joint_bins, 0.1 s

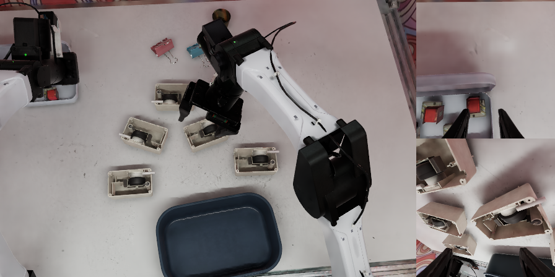R joints 30 133 119 -75 -25 45, 362 -16 89, -18 37 -91, -29 -90 -31, 77. L joints -2 115 80 -19 -2 -3, 509 295 70, 59 1 -81, 5 -100 2, 32. Camera 10 -15 878, 38 -2 -93, 1 -100 2

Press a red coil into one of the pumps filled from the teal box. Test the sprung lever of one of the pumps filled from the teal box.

135 126 126 134 136 96 149 128 128 128 128 128 128 90
